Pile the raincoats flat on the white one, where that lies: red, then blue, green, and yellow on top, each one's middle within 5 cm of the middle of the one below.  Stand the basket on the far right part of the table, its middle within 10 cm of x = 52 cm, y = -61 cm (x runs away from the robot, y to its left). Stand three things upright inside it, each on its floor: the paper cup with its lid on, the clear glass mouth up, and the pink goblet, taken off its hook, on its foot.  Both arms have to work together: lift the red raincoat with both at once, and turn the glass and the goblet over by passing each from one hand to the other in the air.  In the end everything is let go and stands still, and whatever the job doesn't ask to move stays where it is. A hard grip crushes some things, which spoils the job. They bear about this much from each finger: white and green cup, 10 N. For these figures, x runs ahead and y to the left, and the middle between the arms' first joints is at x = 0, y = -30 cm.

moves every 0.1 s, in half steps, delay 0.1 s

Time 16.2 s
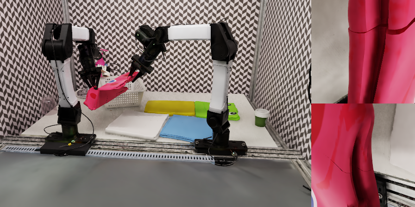C520 R477580531440579512577561481016 L435595540521594474578468446015

R681702493485512431490 L582574548523490500490
R669722496485512431490 L572596554525492499490
R663730500485514433490 L568606562526494496490
R647722500488516440490 L551602566524494489490
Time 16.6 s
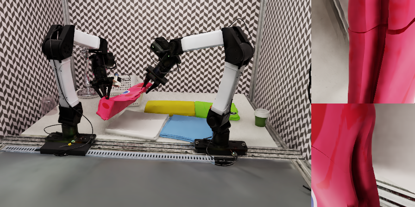C520 R490595529440579510577561482016 L445610538518594472580469449015

R637710500490516446490 L535594570521496483490
R621686499492516452490 L522574569521498477490
R611664499492516456490 L515560569520500473490
R602646498493516458490 L511548564521504475490
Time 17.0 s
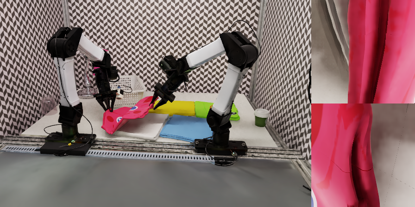C520 R496609529438577511576563483016 L447621539523593470581465453015

R604644493489518455490 L510548565520506480490
R609648489483520451490 L507550564521508481490
R611654483481520450490 L503554565521508483490
R609648482477522445514 L504548562524506489514
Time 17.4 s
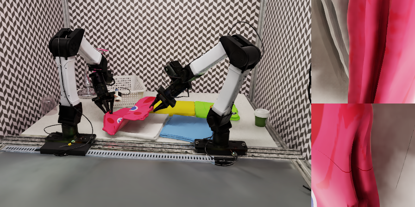C520 R496612530428568515567573490016 L447624539534587465577453457015

R608642480474522437500 L506540560526506496500
R605634479471524434519 L506532560530506501520
R594626471470518439508 L505518564533504502509
R611596460467516440511 L483488575533502502511
